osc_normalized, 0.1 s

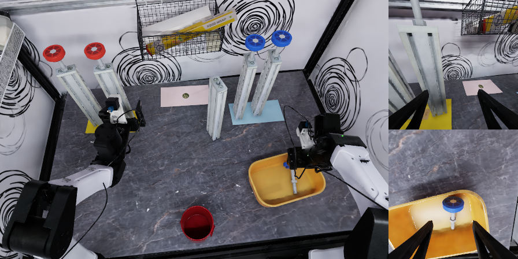R 322 -344 103, 24 2 -97, 0 -100 -2, 70. L 492 236 213, 100 -3 -4, -3 -100 1, 90. Camera 15 4 865, 50 1 -87, -1 -100 -1

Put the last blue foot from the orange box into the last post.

[0.000, 0.000, 0.000, 0.000, 0.000, 0.000, -0.50, -0.014, -0.093, 0.001, -0.001, -0.003, -0.112, -0.95]
